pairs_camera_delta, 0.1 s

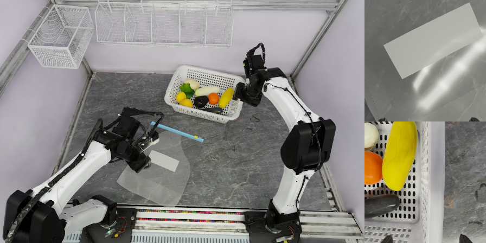R 258 -96 874, -2 16 99, 95 31 -3, 56. L -153 148 786, 28 39 88, 65 59 -47, 66. Camera 845, 0 -53 -85

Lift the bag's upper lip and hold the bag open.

R: position x=+0 y=+0 z=+0 rotation rx=+0.0 ry=+0.0 rz=-0.1 grip=-1 | L: position x=+12 y=-37 z=+4 rotation rx=+2.6 ry=+13.8 rz=+11.6 grip=-8
